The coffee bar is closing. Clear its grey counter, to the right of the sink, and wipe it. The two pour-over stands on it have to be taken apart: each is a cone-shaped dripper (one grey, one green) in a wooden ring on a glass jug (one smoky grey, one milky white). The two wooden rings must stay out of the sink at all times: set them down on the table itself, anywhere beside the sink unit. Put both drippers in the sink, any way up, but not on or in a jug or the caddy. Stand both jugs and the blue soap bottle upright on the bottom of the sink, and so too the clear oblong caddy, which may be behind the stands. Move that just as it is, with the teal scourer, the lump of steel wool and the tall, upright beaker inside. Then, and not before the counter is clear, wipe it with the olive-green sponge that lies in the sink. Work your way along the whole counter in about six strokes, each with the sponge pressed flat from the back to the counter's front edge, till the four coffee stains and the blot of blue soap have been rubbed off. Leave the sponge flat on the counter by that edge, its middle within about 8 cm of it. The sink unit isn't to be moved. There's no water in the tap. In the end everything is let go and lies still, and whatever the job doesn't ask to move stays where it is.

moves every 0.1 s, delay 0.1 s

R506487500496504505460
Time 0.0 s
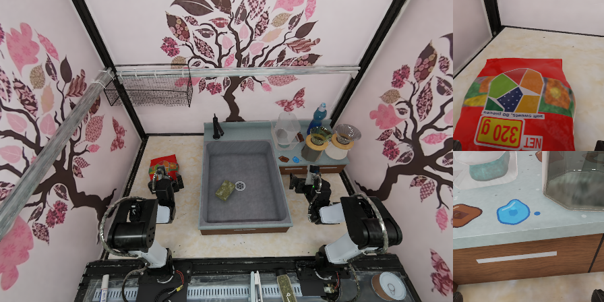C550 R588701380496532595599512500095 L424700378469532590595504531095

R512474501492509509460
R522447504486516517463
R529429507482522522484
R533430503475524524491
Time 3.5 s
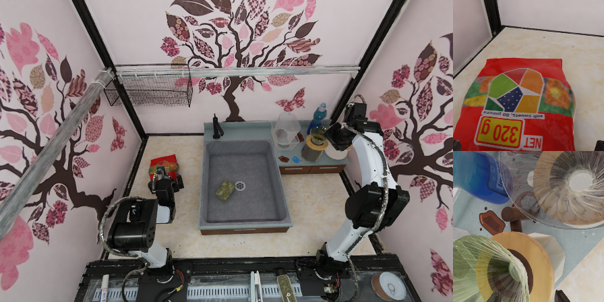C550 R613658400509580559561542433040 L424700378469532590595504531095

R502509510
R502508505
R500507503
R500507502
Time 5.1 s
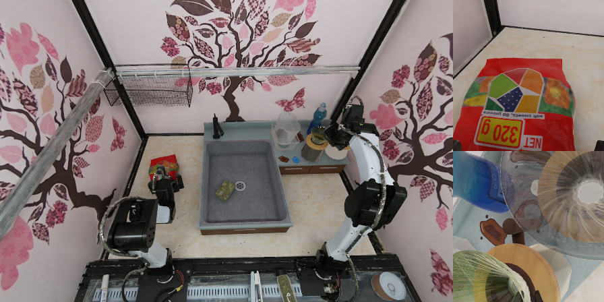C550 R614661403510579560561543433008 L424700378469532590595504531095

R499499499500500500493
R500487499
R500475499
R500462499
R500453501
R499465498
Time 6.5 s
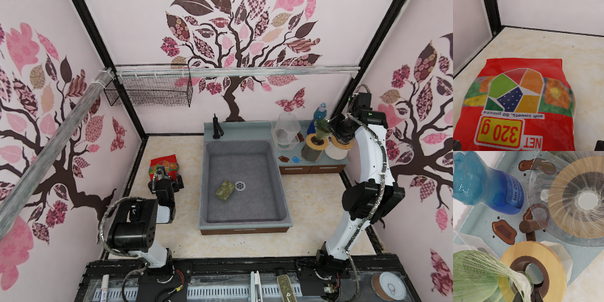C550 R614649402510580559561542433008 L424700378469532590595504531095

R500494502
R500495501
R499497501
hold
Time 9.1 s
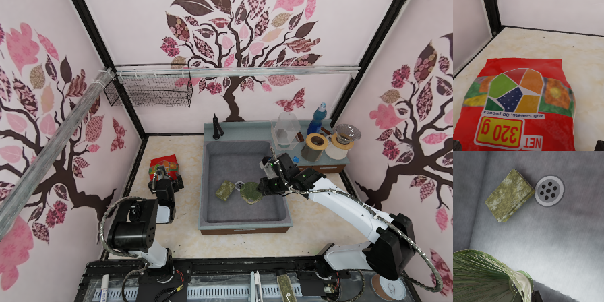C550 R527683345449581527584542535007 L424700378469532590595504531095

R461555479503464504493
R475548486503472504493
R484537491503480504493
R490525493504488505493
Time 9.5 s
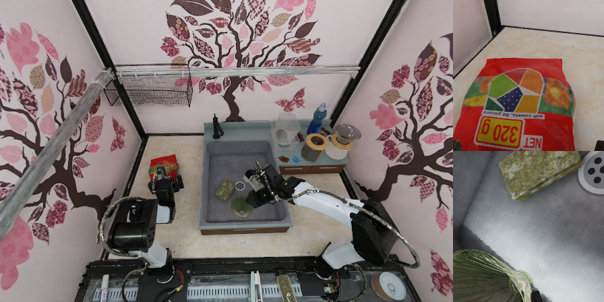C550 R520699341444582513573542554007 L424700378469532590595504531095

R492520494503492505493
R495516494501494504493
R497511493500495502493
R497507492499496502493
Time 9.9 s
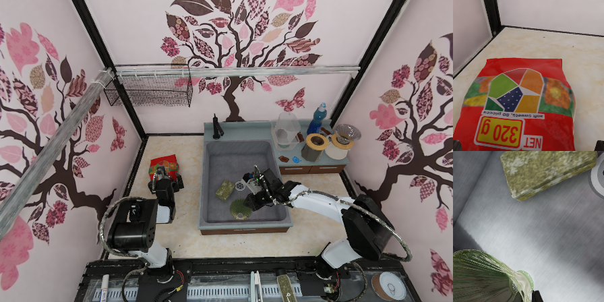C550 R518703342441580513570542558007 L424700378469532590595504531095

R499506492499496501493
R499507491498496501493
R500507490498496501493
R500507491498497500493
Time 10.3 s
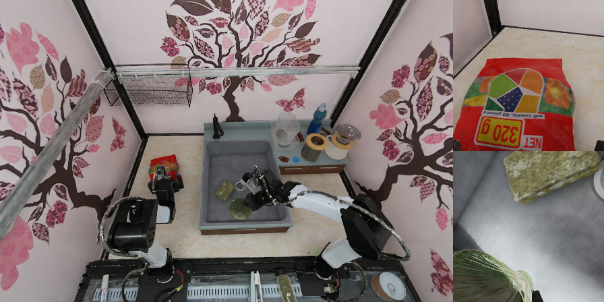C550 R518703341440579513568543559007 L424700378469532590595504531095

R501506493
R500502496
R500501498
hold
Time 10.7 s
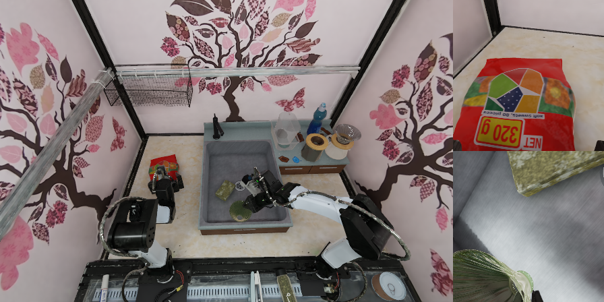C550 R518704340439579511567543560007 L424700378469532590595504531095

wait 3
R501501500500500500525
R501501499500500500525
R501501500500500500520
R501502500
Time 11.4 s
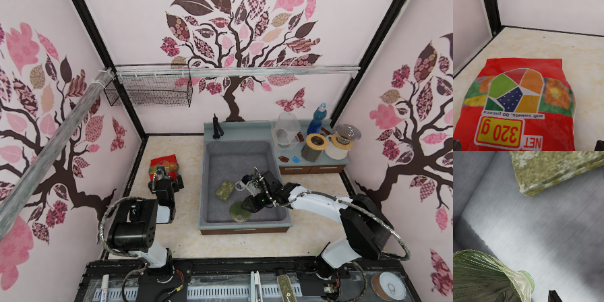C550 R518704340439578510567544560031 L424700378469532590595504531095

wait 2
R508491499
R515480498
R521470497
R525460496501501499500
R532458504503502496500
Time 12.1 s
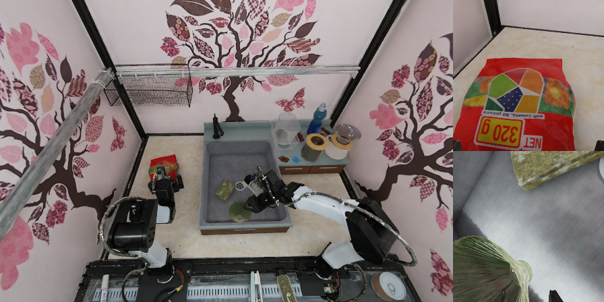C550 R522700339440579511567543560032 L424700378469532590595504531095

R538458512504503493500
R552459522506504490500
R562460526507505486500
R569460528507505483500
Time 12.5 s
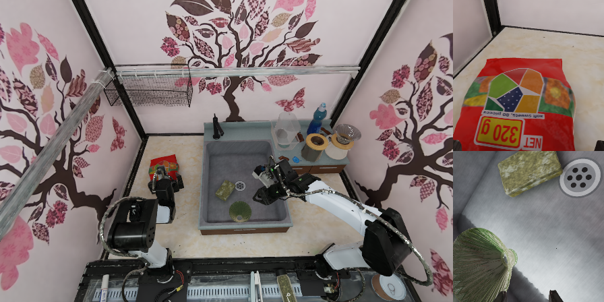C550 R535688346445581519573536558032 L424700378469532590595504531095

R571460527508504482500
R572462526507504482500
R572466525506504481500
R571469525505504480500
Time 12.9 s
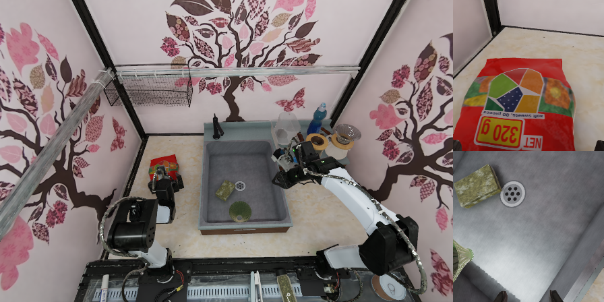C550 R556675359458585533581519555032 L424700378469532590595504531095

R570470526504504480500
R570470527505504480500
R570470528505505480500
R569469528506505479500
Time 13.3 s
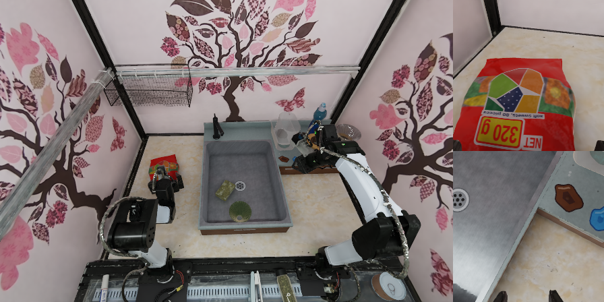C550 R577665372475587542587500550032 L424700378469532590595504531095

R569468528506506479500
R570467527506506479500
R572466526506507479500
R571466525507508479500
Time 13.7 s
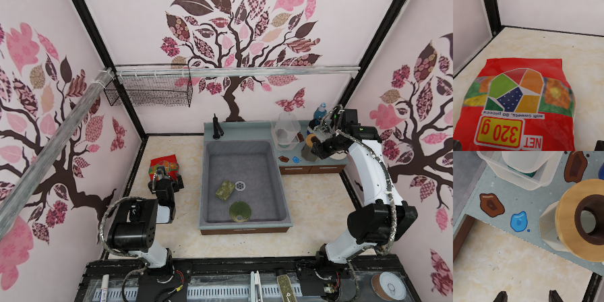C550 R598655384494585552588480543032 L424700378469532590595504531095

R570466524508509478500
R559471519506508481500
R549475515505507483500
R531483508503505488500
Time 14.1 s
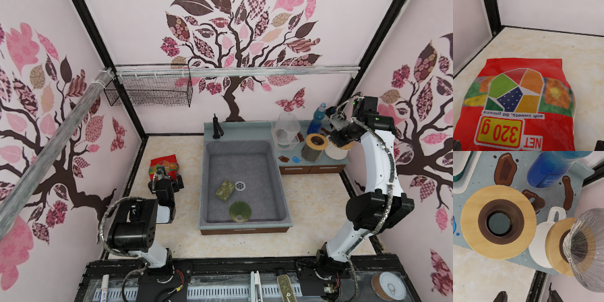C550 R616646393513580559586461534032 L424700378469532590595504531095

R518490501501504492500
R511492498501503495500
R509492498501503497500
R508492499502503498500
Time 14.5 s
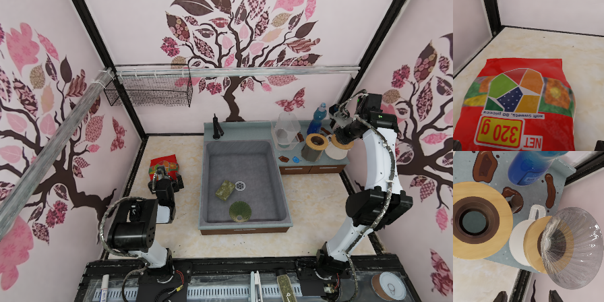C550 R619646393516579559584457534032 L424700378469532590595504531095

R507492499502503498500
R506493499502503498500
R505494499
R503496499
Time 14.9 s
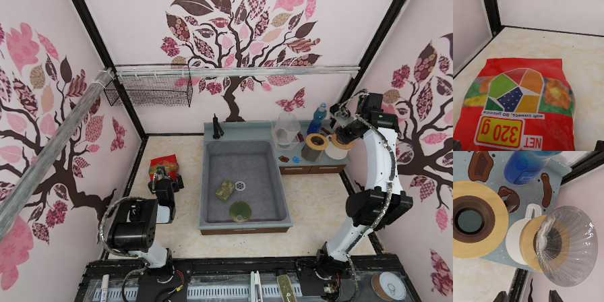C550 R620645393519578559584456532032 L424700378469532590595504531095

R502496500
R501496500
R500496500
R499498500
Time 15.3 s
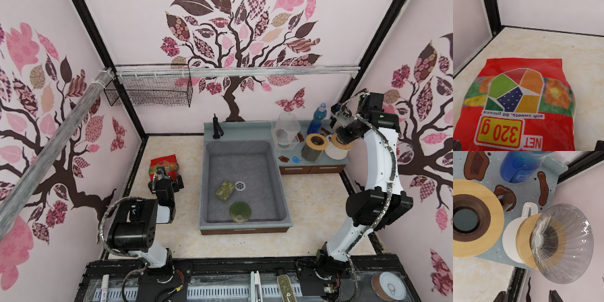C550 R621644393520578559584455531032 L424700378469532590595504531095

hold
hold
R503509509500500500508
R507519517500500500508
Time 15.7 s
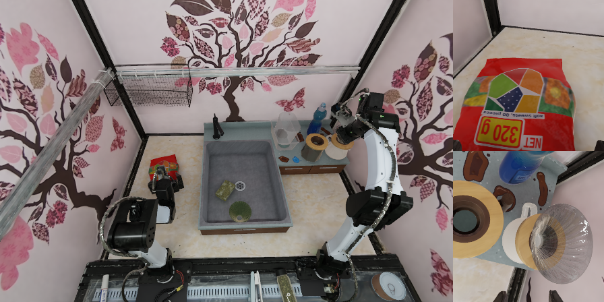C550 R621644393520578560584455530035 L424700378469532590595504531095

R512533528499500500505
R515549535
R513554535496499501500
R510549530497499501500
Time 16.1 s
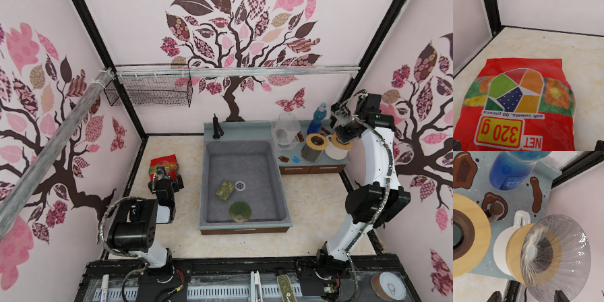C550 R625652401521577560584455529040 L424700378469532590595504531095

R507535523
R505526519
R503520513
R501519508498498500500
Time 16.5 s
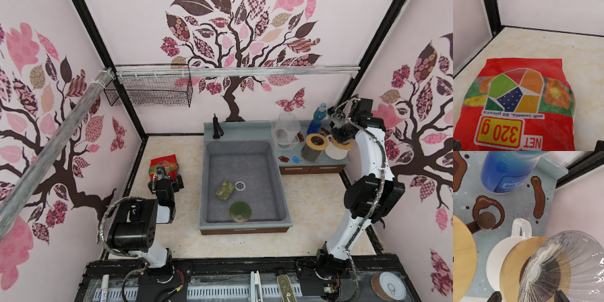C550 R627658407522576562584454528040 L424700378469532590595504531095

R500519504496498501500
R499518502496498501500
R499519502495498501500
R499518501496498501500
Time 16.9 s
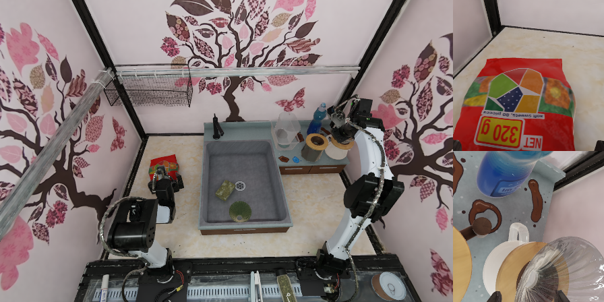C550 R627658408522575562584453527040 L424700378469532590595504531095

R499517501496498501500
R499512500497499501500
R499504500
hold
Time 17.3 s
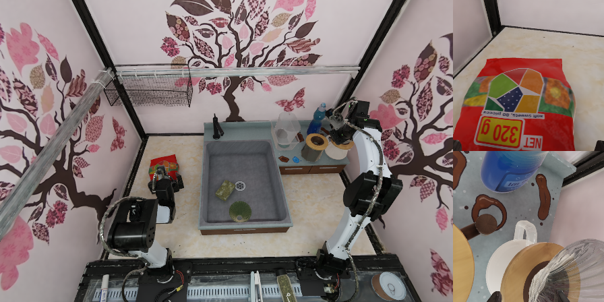C550 R627663408520578559584455530040 L424700378469532590595504531095

hold
hold
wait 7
R500499499500500500460
R500499499500500500460
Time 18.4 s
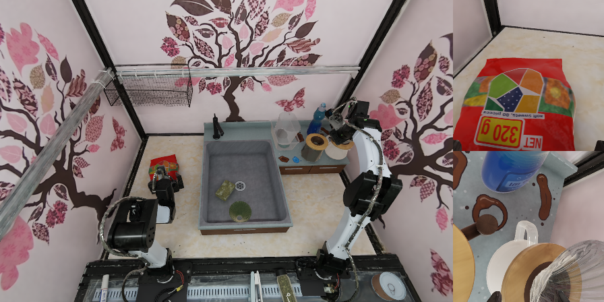C550 R627663408520578559584455530018 L424700378469532590595504531095

R500499499500500500482
R499500499499500500494
R499500499499500500494
R499500499499500500494
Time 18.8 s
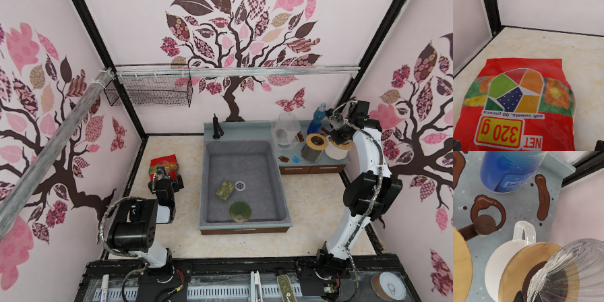C550 R627663408521578560584455530007 L424700378469532590595504531095

R500488498
R500476498
R501464500
R501457503
R501471501
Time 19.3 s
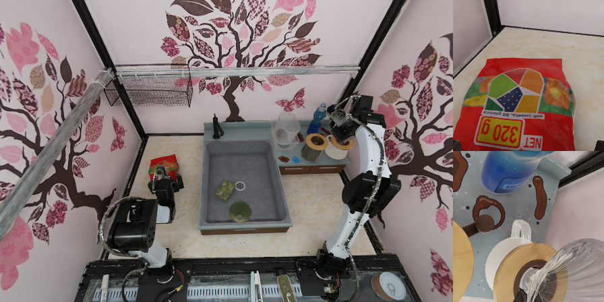C550 R627653408520578559584455530007 L424700378469532590595504531095

R500488499
R500504497
R501504501
R502499505
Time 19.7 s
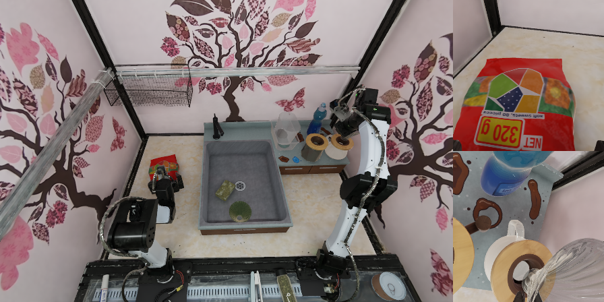C550 R627651406520580557584457532007 L424700378469532590595504531095

R503495506504500499494
R503493506504500499494
R502493506504500499494
R501494506504500499494
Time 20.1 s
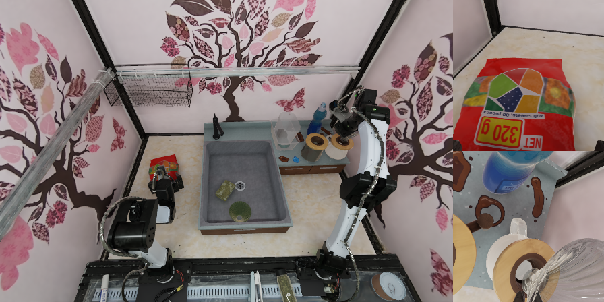C550 R627651407520580557584457532007 L424700378469532590595504531095

R501495505503500499494
R502497503
hold
hold
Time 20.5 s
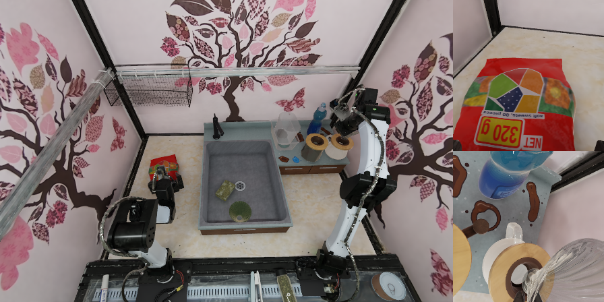C550 R627650408520578559584455531007 L424700378469532590595504531095

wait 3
R486498497500498500494
R472496495500496500494
R450493489500492500494
R430484483501488500494
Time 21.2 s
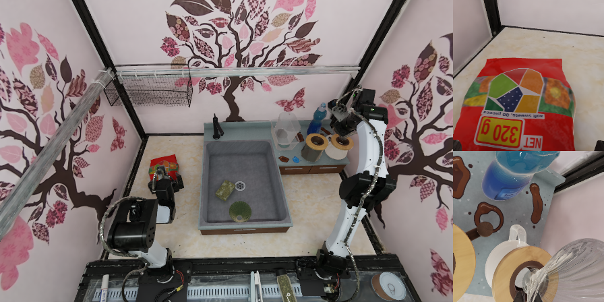C550 R622654409517580557583457535007 L424700378469532590595504531095

R421472479504485499494
R421467478505485499494
R424476477504484500494
R426489477501483500494
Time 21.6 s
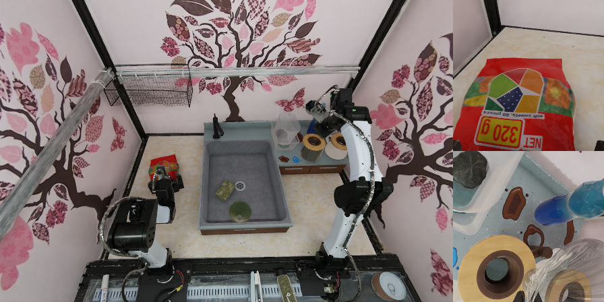C550 R594646404506577563575455549007 L424700378469532590595504531095

R428504476499483500494
R428509478500482500494
R428512479501482500494
R428511481503482500494
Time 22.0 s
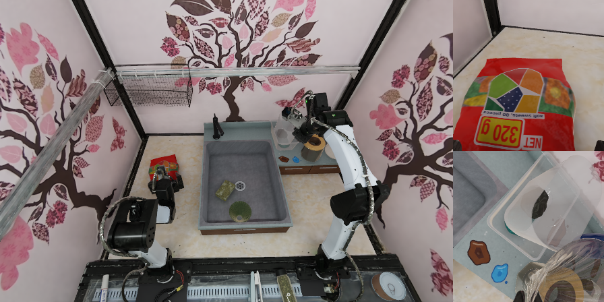C550 R570651398493580559563457565007 L424700378469532590595504531095

R429512484504482501494
R430515485504483501494
R432519486504483501494
R432522487504484501494
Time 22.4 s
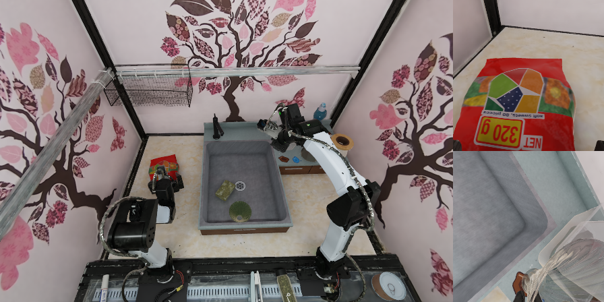C550 R545659393481580557548457577007 L424700378469532590595504531095

R433526489503484501494
R433531491503484501494
R433540494502484501494
R433549494500485499494
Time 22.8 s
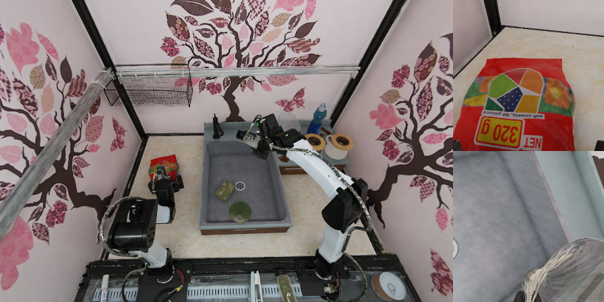C550 R524666389469577555535455582007 L424700378469532590595504531095

R433552494499484499494
R432549493500484500494
R433546492501483500494
R433543492502483501494
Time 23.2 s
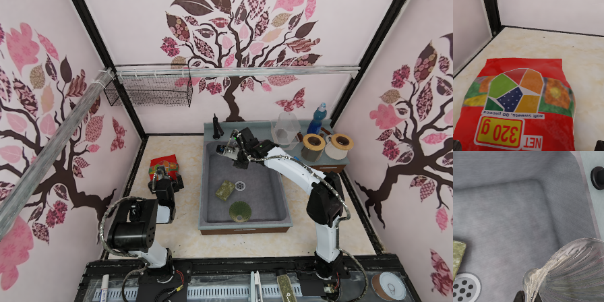C550 R503684386463580548520457588007 L424700378469532590595504531095

R441536494502484502494
R449529497503485503494
R468522500503489503494
R483519502503493503494
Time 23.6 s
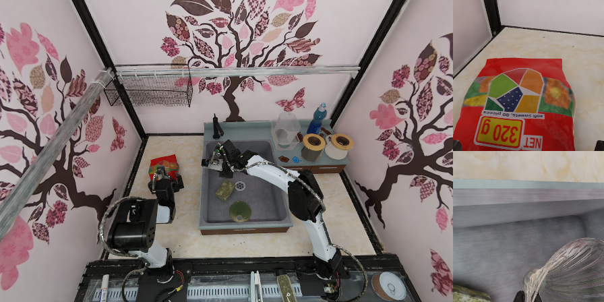C550 R487698384456580541507457590007 L424700378469532590595504531095

R492516502503496502494
R496520499502497501494
R499521497
R500518496
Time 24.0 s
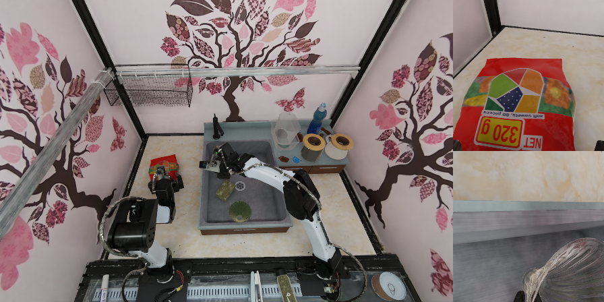C550 R485701385453577543506454589007 L424700378469532590595504531095

R500513496
R501511495
R501511495
R502510495
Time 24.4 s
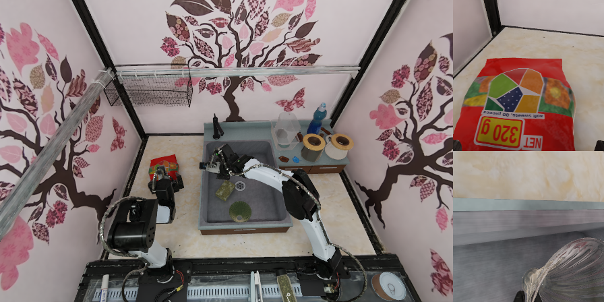C550 R485702385453577543506454589007 L424700378469532590595504531095

R501506496
R500504497
R500503498
hold
